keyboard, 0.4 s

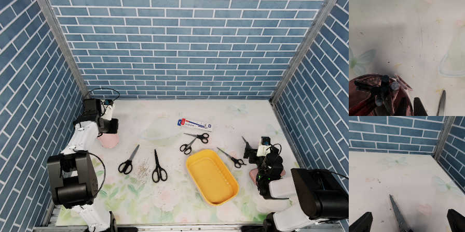R 410 787 482, 15 23 96, 98 -14 -12, 88. L -275 748 555, 13 81 57, 99 -7 -13, 8. Camera 887, 1 77 64, 100 -2 0

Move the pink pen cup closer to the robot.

L> d2 f18 s3 q4 x8
